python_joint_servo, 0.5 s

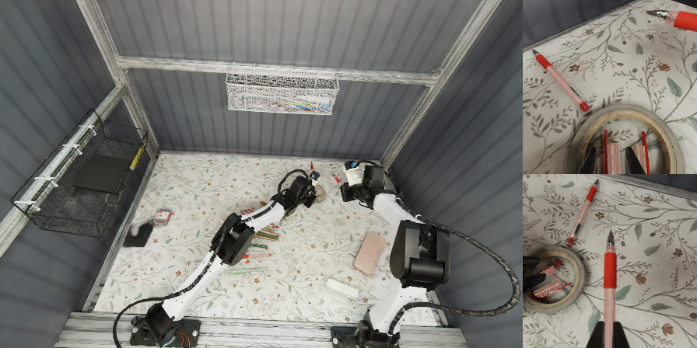R joints -6 110 77 -14 -14 -17, 509 -307 97, 67 19 -72, 29 -96 1, 8. L joints -43 161 136 -2 1 0, 540 -193 30, 65 -61 -46, -69 -73 0, 23. Camera -69 31 871, 63 0 -77, 4 -100 2
right.servo_j([-0.102, 1.921, 1.337, -0.247, -0.243, -0.295])
right.gripper.move(0.008)
left.servo_j([-0.743, 2.817, 2.375, -0.028, 0.014, 0.001])
left.gripper.move(0.023)

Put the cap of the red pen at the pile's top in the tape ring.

right.servo_j([0.073, 2.320, 1.937, -0.670, 0.475, 0.683])
right.gripper.move(0.000)
left.servo_j([-0.513, 2.313, 1.729, 0.121, 0.433, 0.243])
left.gripper.move(0.050)
